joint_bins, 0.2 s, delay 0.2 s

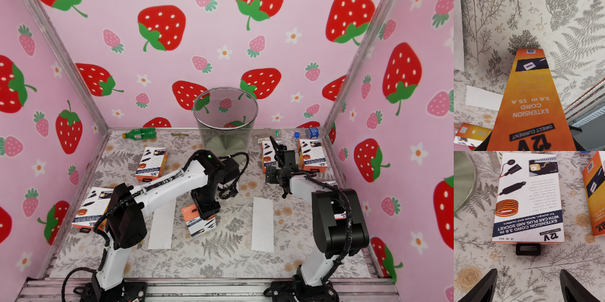R joints 6 99 54 -6 6 6, 426 -275 75, 64 -3 -77, -4 -100 0, 71. L joints -52 122 112 -92 -3 13, 230 24 136, -8 18 -98, -91 -42 0, 50. Camera -116 -57 885, 63 0 -77, -1 -100 0

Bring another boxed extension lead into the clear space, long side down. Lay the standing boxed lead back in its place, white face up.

128 128 128 128 128 128 195 128 127 129 131 130 129 255
